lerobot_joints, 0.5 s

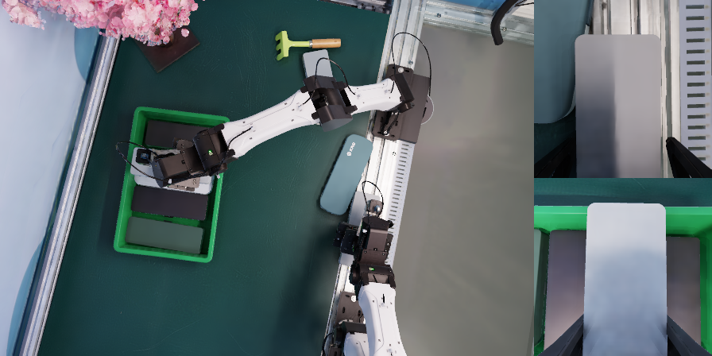R joints 37 140 131 -54 14 26, 499 -7 101, 49 4 -87, 9 -100 0, 68. L joints -84 75 27 -17 3 5, 16 44 20, -1 -42 -91, -100 1 0, 88. Camera 250 88 1191, 3 -10 -99, -98 -22 0
{"right_j1.pos": 36.7, "right_j2.pos": 139.9, "right_j3.pos": 131.1, "right_j4.pos": -54.5, "right_j5.pos": 14.1, "right_j6.pos": 25.6, "right_grip.pos": 74, "left_j1.pos": -84.5, "left_j2.pos": 75.3, "left_j3.pos": 27.4, "left_j4.pos": -16.8, "left_j5.pos": 3.3, "left_j6.pos": 5.2, "left_grip.pos": 95}

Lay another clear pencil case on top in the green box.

{"right_j1.pos": 36.5, "right_j2.pos": 140.7, "right_j3.pos": 122.1, "right_j4.pos": -44.5, "right_j5.pos": 14.2, "right_j6.pos": 24.9, "right_grip.pos": 62, "left_j1.pos": -84.8, "left_j2.pos": 75.5, "left_j3.pos": 27.7, "left_j4.pos": -17.1, "left_j5.pos": 2.8, "left_j6.pos": 5.1, "left_grip.pos": 62}
